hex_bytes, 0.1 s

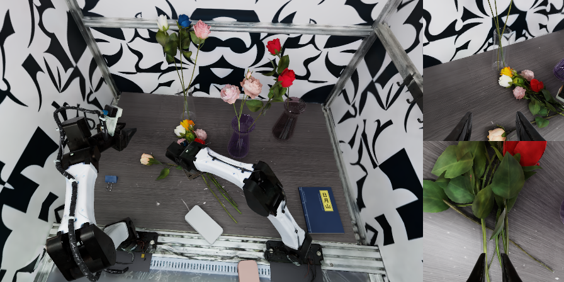R -40 858 411, 14 93 35, 85 -29 43, 16. L -296 665 479, 44 42 79, 87 -1 -48, 46. Camera 928, 1 84 54, 100 -1 0

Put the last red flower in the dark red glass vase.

7FE80685D7ED7DF804D608008008008008008007F5
